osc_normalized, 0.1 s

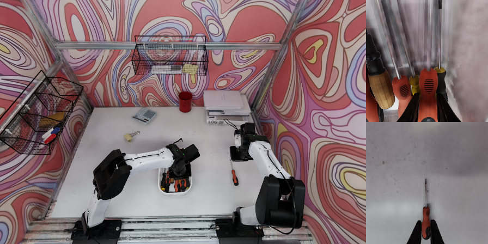R 289 -333 109, 25 0 -97, 0 -100 0, 11. L 221 -63 39, 5 -11 -99, 4 -99 11, 21. Camera -122 -57 883, 64 -1 -77, -1 -100 0

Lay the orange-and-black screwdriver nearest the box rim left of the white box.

[0.000, 0.000, 0.000, 0.000, 0.000, 0.000, 0.76, 0.004, 0.027, 0.108, 0.024, -0.009, -0.001, 1.00]
